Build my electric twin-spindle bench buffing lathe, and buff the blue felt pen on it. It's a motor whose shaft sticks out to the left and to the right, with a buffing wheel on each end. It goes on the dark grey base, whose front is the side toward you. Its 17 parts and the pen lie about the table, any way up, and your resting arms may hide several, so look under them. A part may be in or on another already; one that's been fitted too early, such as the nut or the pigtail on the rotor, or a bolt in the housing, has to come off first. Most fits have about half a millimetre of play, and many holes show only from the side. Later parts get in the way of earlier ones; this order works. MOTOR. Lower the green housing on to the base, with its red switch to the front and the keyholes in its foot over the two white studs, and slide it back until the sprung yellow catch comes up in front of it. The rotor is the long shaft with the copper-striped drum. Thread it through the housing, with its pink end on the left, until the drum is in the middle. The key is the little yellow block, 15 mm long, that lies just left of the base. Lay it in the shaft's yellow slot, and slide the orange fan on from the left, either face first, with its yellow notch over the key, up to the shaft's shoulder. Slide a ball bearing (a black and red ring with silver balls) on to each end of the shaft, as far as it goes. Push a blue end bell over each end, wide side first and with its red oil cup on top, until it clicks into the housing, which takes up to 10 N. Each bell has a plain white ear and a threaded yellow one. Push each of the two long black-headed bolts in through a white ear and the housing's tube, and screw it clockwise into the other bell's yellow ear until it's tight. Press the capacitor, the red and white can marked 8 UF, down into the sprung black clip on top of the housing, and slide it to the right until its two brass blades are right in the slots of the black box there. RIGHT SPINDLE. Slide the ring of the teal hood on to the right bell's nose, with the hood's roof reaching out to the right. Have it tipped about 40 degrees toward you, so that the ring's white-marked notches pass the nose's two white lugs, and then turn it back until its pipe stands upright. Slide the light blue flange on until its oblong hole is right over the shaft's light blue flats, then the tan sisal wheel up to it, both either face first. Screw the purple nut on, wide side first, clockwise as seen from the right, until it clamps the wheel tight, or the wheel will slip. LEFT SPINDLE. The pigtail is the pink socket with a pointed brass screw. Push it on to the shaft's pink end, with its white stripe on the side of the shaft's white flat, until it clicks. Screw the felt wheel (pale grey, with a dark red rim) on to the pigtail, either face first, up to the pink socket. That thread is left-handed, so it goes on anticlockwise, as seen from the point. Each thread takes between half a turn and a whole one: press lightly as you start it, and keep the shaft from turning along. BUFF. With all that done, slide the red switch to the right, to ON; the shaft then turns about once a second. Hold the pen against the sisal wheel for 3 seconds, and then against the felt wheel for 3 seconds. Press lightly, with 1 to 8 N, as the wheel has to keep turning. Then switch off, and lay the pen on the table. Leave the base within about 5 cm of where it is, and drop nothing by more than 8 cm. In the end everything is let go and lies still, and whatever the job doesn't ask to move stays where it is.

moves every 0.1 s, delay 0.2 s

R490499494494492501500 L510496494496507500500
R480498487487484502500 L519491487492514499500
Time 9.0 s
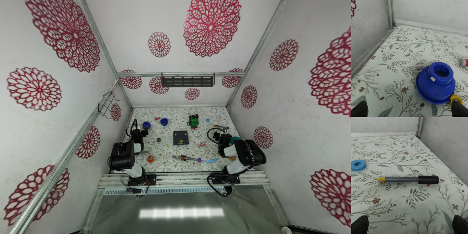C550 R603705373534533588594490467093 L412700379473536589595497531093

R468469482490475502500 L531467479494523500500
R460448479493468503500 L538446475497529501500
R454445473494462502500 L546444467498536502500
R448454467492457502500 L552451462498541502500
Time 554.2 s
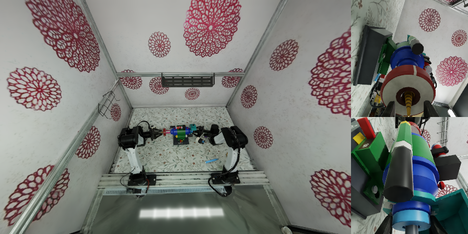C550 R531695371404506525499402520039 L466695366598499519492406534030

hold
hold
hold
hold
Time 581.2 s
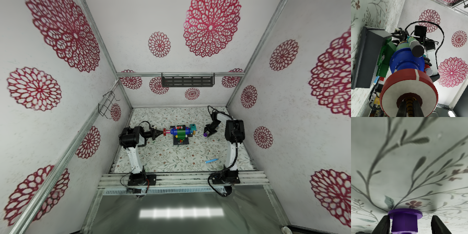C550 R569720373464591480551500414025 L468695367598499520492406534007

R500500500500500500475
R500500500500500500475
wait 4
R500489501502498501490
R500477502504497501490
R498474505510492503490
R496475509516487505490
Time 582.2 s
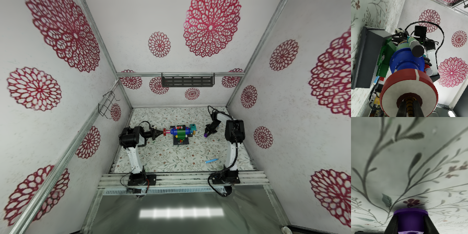C550 R569718372464591479551500414025 L468695367598499520492406534007

R494482509522481508490
R492491507527477509490
R491496506531474510490
R491495511535472511490
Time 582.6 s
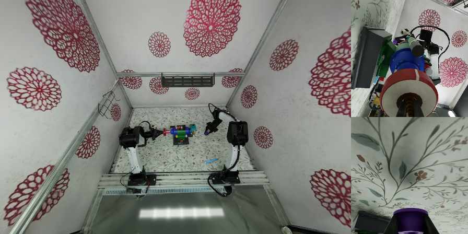C550 R568711373461592489562517423025 L468695367598499520492406534007

R491493517539471511490
R492492520541471511490
R492492519541471509490
R492491520542471508490
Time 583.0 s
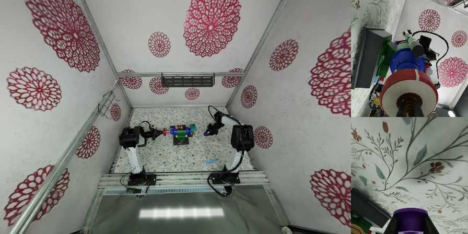C550 R566710370452588503575542449025 L468695367598499520492406534007

R491490520544471506490
R491488520545471504490
R491487519546472503490
R490485519548472502490
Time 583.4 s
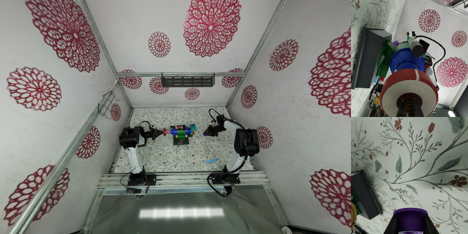C550 R564709370444581517580559486025 L468695367598499520492406534007

R491484518548473501490
R491483518548473500490
R492482519549473499490
R492482519550474499490
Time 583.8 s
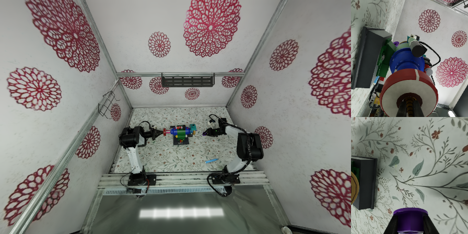C550 R562708370436571530577558527025 L468695367598499520492406534007

R492481517550475497490
R492480516550476496490
R492478515551476495490
R492477514552477494490
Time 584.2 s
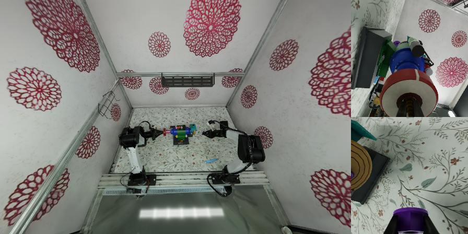C550 R560706371429558539567540562025 L468695367598499520492406534007

R492478511552478493490
R492478510552478493490
R493478510553479493490
R493479509552480492490
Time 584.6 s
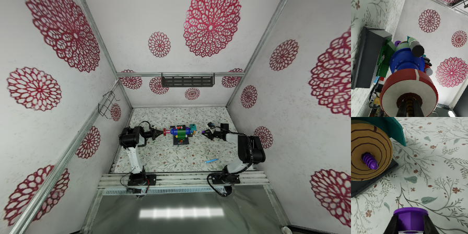C550 R558704372423545545553507584025 L468695367598499520492406534007

R493484507551481492490
R493488505550481491490
R494488504550483491490
R494487503550484490490
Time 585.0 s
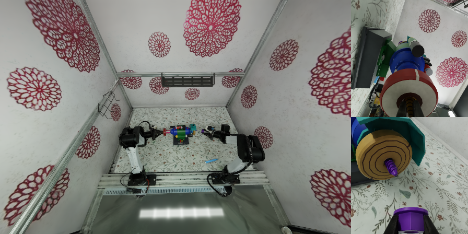C550 R556700373417531547537466587025 L468695367598499520492406534007

R493487502550484490490
R492488501550485489490
R492490499550485489490
R492491497549486489490
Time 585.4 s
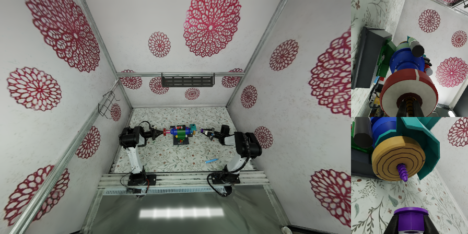C550 R554698373413519545520431569025 L468695367598499520492406534007

R493492497547487490490
R493494498545488491490
R495495500538491492490
R496495503532494493490
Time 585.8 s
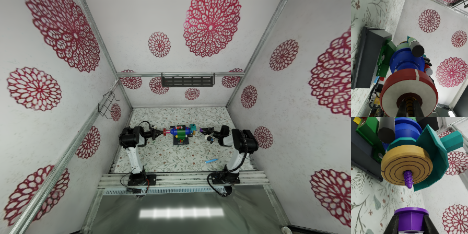C550 R553696373409510540507408538025 L468695367598499520492406534007

R489493502525495495490
R482495501519495497490
R483499500513496498490
R490501502509498499490
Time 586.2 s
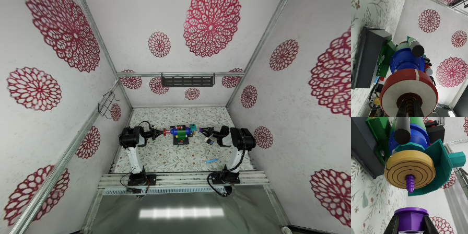C550 R550695372407506536500401517025 L468695367598499520492406534007

R498501505507500499490
R499501505506501499490
R500502505505501500490
R500502505505501500490
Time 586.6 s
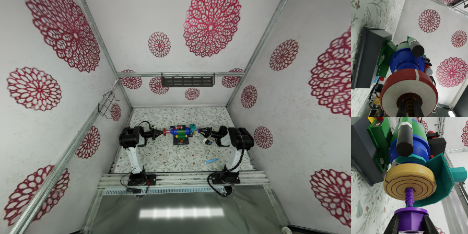C550 R548695371406505533499401513025 L468695367598499520492406534007

R499501505504501500490
R499498504503501500490
R499497503
hold
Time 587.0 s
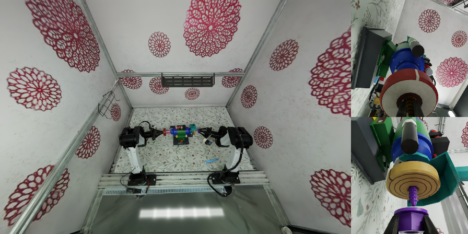C550 R548696372406504534499400509025 L468695367598499520492406534007

hold
hold
hold
hold
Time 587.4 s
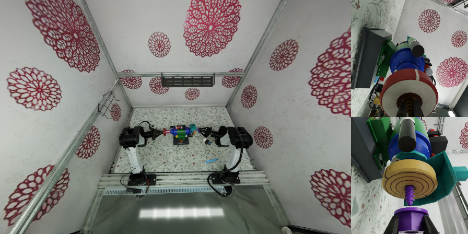C550 R548695372406503534499400508025 L468695367598499520492406534007

hold
R497500499
R494500499499501500490
R491500499
R490500499
R491500499
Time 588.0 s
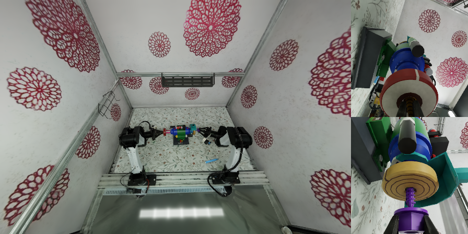C550 R546695372406504534499400509025 L468695367598499520492406534007

R491500499
R489500497
R486500496
R486500496
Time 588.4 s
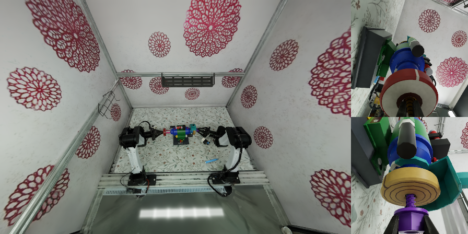C550 R544695372406504535500400509025 L468695367598499520492406534007

R487500496
R487500496
R487500496
R487500496
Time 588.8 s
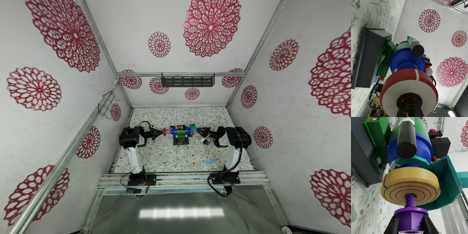C550 R544695372407503536500400509025 L468695367598499520492406534007

R487500496
R487500496
R487500496
R487500496
R487500496
R487500496
R487500496
R487500496
R489500497
R492500497
R494500496
R495501496
R497501496
R499501497499499500490
R497501496
R494501496
R494501496
R495501496
R495501496
R495501495
R495501495
R494501495
R495501496
R495501496
R495501496
R495501496
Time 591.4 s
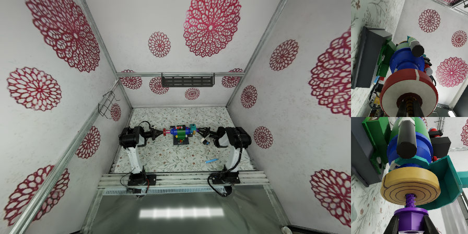C550 R544695372407503537500400509025 L468695367598499520492406534007

R495501496499497500490
R495501496499497500490
R495501496
R495501497
R495501497
R495501497
R495501497
R495501497499496500490
R495501497499494500490
R495501497499495498490
R495501497499497497490
R495501497499499497490
R495501497499501499490
R495501497499501502490
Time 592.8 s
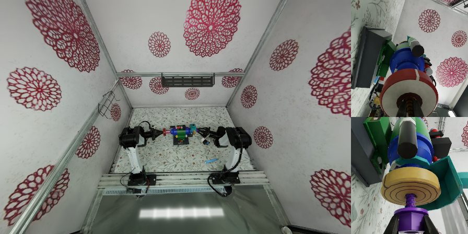C550 R544695372407505537499400509026 L468695367598499520492406534007

R495500496499500504490
R495500497499497504490
R495500497500494504490
R495500497500495501490
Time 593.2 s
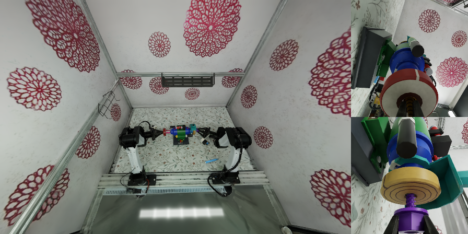C550 R544695372408503539501400509025 L468695367598499520492406534007

R495500497500496498490
R495500497499496497490
R495500497499496498490
R495500497499496498490
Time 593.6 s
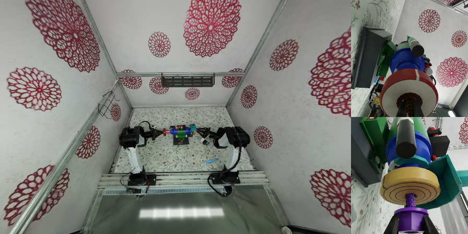C550 R544695372408502538501400509025 L468695367598499520492406534007

R495500497500496499490
R495500497499496499490
R495500497499496499490
R495500497499496499490
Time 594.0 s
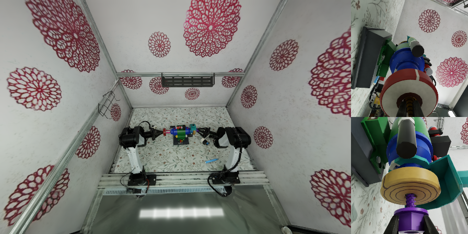C550 R544695372408503538501400509025 L468695367598499520492406534007

R495500497499496499490
R495500497499496499490
R495500497499496499490
R495500497499496500490
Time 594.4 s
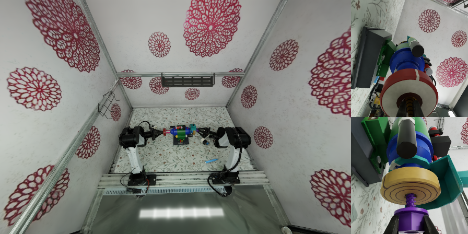C550 R544695372408503538500400509025 L468695367598499520492406534007

R495500497499496500490
R495500497499496500490
R501500498499496500490
R506500499500496500490
R506500498500496500490
R505500498500497500490
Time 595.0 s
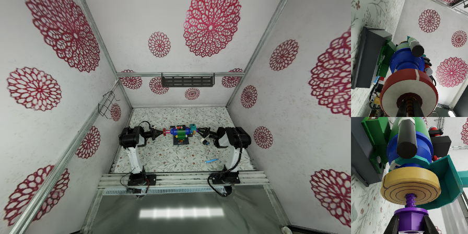C550 R544695372408503538500400509025 L468695367598499520492406534007

R505500498
R505500499
R505500499
R505500499
R504500499
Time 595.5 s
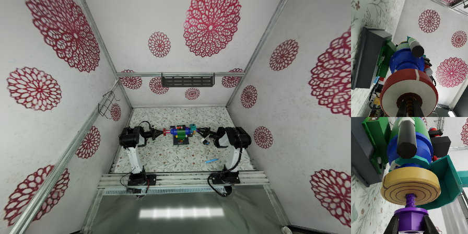C550 R544695372407503537500400510025 L468695367598499520492406534007

R503500500
R503501501
R503500501
R502500502
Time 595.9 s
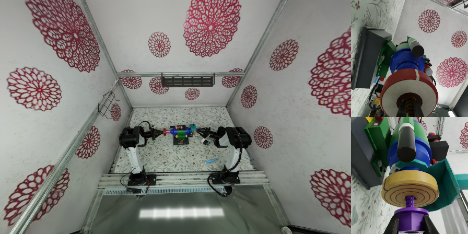C550 R545695371406503534500400509025 L468695367598499520492406534007

R501500502
R501500502
R501500502
R501500502
R501500502
R501500502
R501500502
hold
R496500502
R492500502
R490500501
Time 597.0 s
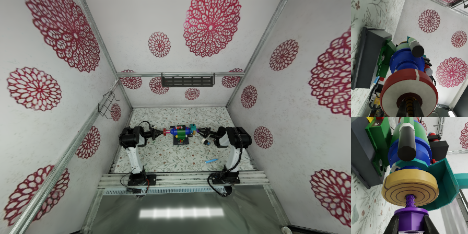C550 R545695371406503534500400509025 L468695367598499520492406534007

R488501499
R486501497
R484501496
R485501496
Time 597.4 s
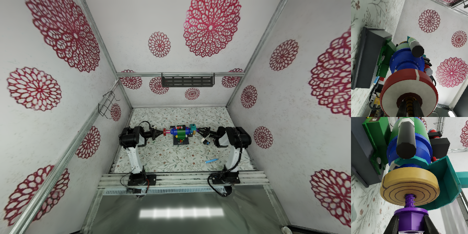C550 R544695372407503536500400509025 L468695367598499520492406534007

R486501496
R486501496
R486501496
R486501496
R486501496
R486501496
R486501495
R486501496
R486501496
R486501496
R486501496
R486501496
R488501495
R491501495
R493501495
R495501494
R497501494
R499501495
R496501494
R494501494
R494501494
R494501494
R494501493
R494501494
R494501494
R494501494
R495501494
R495501495
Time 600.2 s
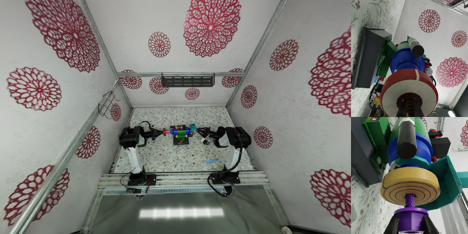C550 R544695372407503537500400509025 L468695367598499520492406534007

R495500495
R495501495
R495501496
R495500496
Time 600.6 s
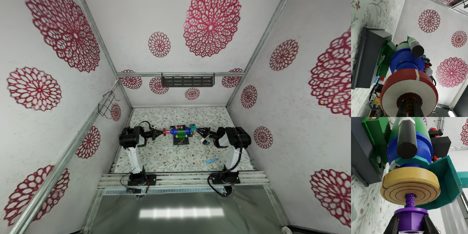C550 R544695372408503538500400509025 L468695367598499520492406534007

R496500496
R496500496
R496501496
R496500496
R496500496
R496500496
R496500496499495500490
R496500496500493500490
R496500496500495498490
R496500496500496496490
R496500496500499497490
R496501496499501499490
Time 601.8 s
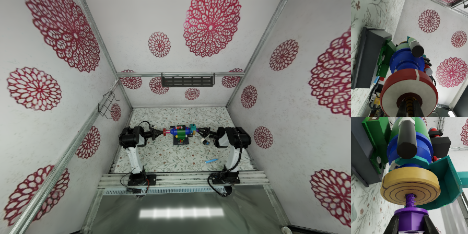C550 R544695372407504537499400508025 L468695367598499520492406534007

R496501496500501502490
R496500496500500504490
R496500496500496505490
R496500496500494504490
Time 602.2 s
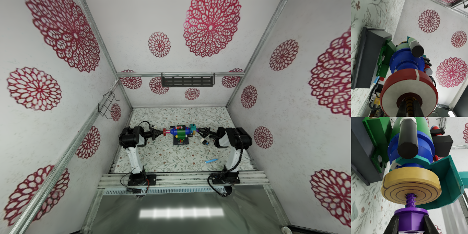C550 R544695372408504540500400509025 L468695367598499520492406534007

R496500496500494501490
R496500496500495498490
R496500496500495497490
R496500496499495498490
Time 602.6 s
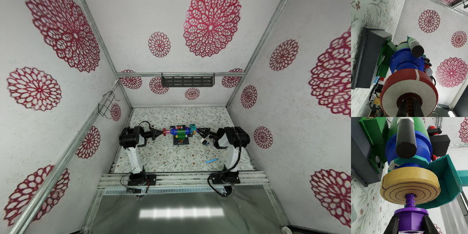C550 R544695372408501540502400509025 L468695367598499520492406534007

R496500496499495499490
R496500496500495499490
R496500496500495499490
R496500496500495499490
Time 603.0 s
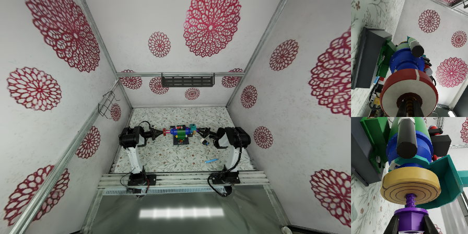C550 R544695372408502540501400509025 L468695367598499520492406534007

R496500496499495499490
R496500496499495499490
R496500496499495499490
R496500496499495499490
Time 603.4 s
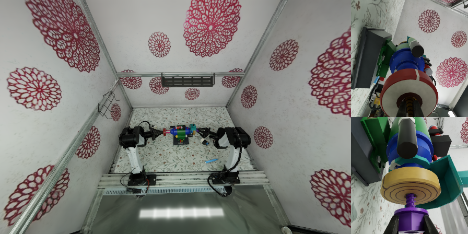C550 R544695372408503540501400509025 L468695367598499520492406534007

R496500496500495500490
R496500496500495500490
R496500496500495500490
R501500497500495500490
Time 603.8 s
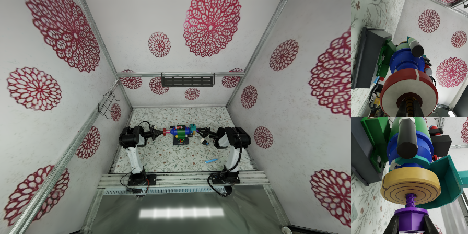C550 R544695372408503540501400509025 L468695367598499520492406534007

R506499499500495500490
R506499499500495500490
R505499498500496500490
R505499499501497500490
R506499499
R506499499
